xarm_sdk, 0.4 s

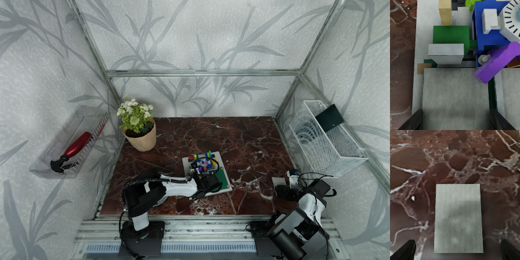R 179 -420 52, 57 -4 -82, -6 -100 0, 91. L 225 55 36, 57 9 -82, 18 -98 2, 71. Camera -125 54 902, 64 0 -77, 0 -100 -1
right.set_servo_cartesian([178.6, -419.9, 51.9, -179.9, -34.6, -3.7])
right.set_gripper_position(829)
left.set_servo_cartesian([224.8, 55.1, 35.6, 178.6, -34.9, 10.9])
left.set_gripper_position(643)

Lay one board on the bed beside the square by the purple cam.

right.set_servo_cartesian([178.6, -419.9, 51.9, -180.0, -34.7, -3.7])
right.set_gripper_position(832)
left.set_servo_cartesian([226.2, 56.4, 29.3, 179.8, -34.5, 10.5])
left.set_gripper_position(270)
